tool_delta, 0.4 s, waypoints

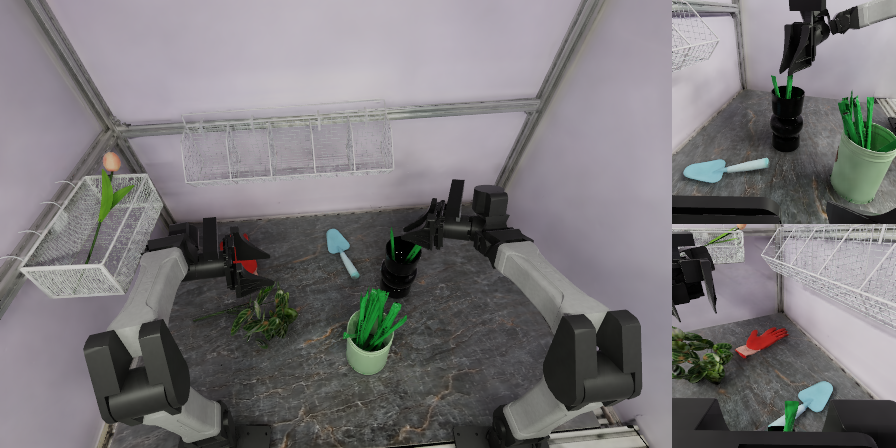R 164 620 503, -91 21 34, 35 1 94, 24. L -173 636 413, 95 18 26, 27 -2 -96, 74. Camera 858, -1 75 66, 100 2 0

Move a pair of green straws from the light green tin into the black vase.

R558496442500500501501 L500500500500500500499
